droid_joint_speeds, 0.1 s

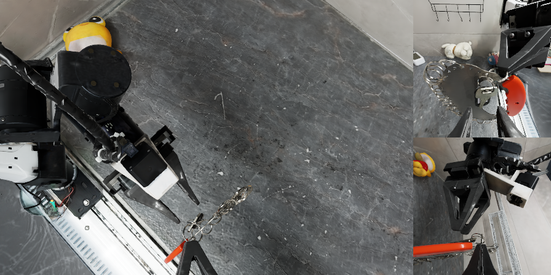R joints 86 46 44 -1 33 -71, 113 -12 351, 60 80 -5, 26 -14 95, 1. L joints -36 54 54 -27 52 22, 142 41 317, -2 -96 -28, -100 2 2, 31. Camera 145 -2 750, 19 18 -97, 70 -71 0

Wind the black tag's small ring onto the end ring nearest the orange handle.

[-0.04, 0.00, 0.06, -0.11, -0.06, 0.49, 1.00, -0.17, -0.15, 0.11, -0.23, -0.49, -0.19, 0.72]
